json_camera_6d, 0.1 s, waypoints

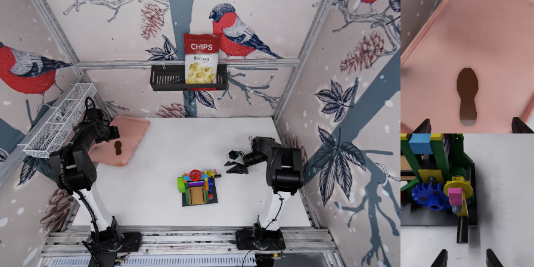R 139 176 876, -84 41 35, -11 -76 64, 32. L -502 18 975, -16 19 97, 94 -27 21, 75. Camera 881, -1 -64 -77
{"right": {"position": [0.139, 0.176, 0.876], "rotation": [-0.535, -0.499, -0.682, -0.105, -0.761, 0.640], "gripper": 0.032}, "left": {"position": [-0.502, 0.018, 0.975], "rotation": [-0.302, -0.944, 0.131, 0.940, -0.271, 0.208], "gripper": 0.075}}

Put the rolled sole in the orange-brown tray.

{"done": true}
